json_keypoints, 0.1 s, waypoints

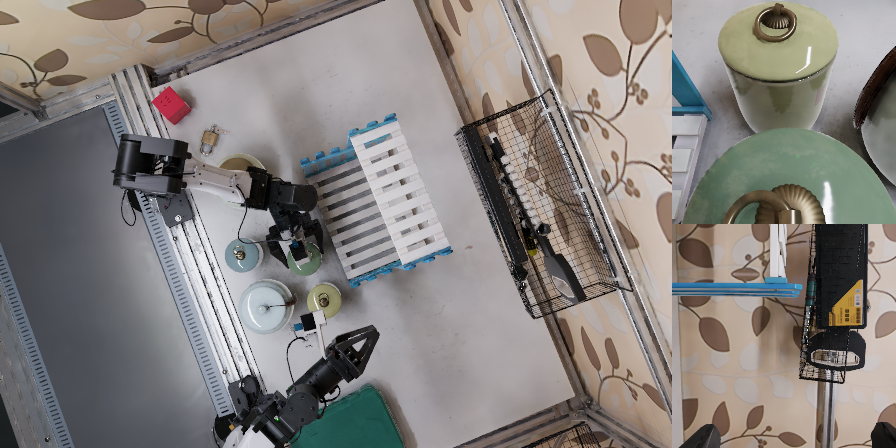R 331 -171 290, 94 34 -1, 1 1 100, 76. L 252 20 65, 0 -85 -53, -100 -1 1, 80. Camera 326 3 1296, 2 5 -100, 93 -36 0
{"right": {"points": [217.9, -211.2, 291.7, 330.4, -171.3, 241.9, 331.3, -170.2, 338.4]}, "left": {"points": [251.0, 122.0, 128.3, 201.5, 19.4, 65.6, 301.7, 20.4, 64.9]}}

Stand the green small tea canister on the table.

{"right": {"points": [217.7, -210.9, 291.5, 330.1, -171.2, 241.4, 331.4, -170.4, 338.0]}, "left": {"points": [250.5, 122.7, 126.4, 195.4, 20.2, 63.9, 305.8, 21.5, 62.1]}}
